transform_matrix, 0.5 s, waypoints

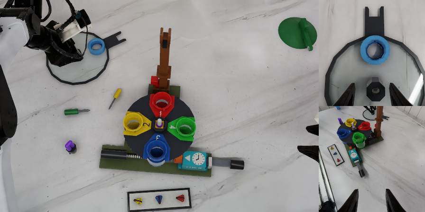R 198 -280 221, 41 67 -62, 85 -53 0, 40. L 526 235 30, 26 -43 -86, -87 -49 -2, 49. Camera -10 16 853, 41 -1 -91, -1 -100 1
right matrix: 0.326 0.850 0.415 0.198 0.528 -0.527 0.666 -0.280 0.785 0.002 -0.620 0.221; gripper: 0.040
left matrix: 0.417 -0.870 0.263 0.526 -0.756 -0.493 -0.431 0.235 0.505 -0.019 -0.863 0.030; gripper: 0.049

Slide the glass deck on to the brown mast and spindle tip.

right gripper: 0.041
left matrix: 0.423 -0.872 0.247 0.522 -0.757 -0.489 -0.433 0.234 0.499 -0.003 -0.867 0.023; gripper: 0.050
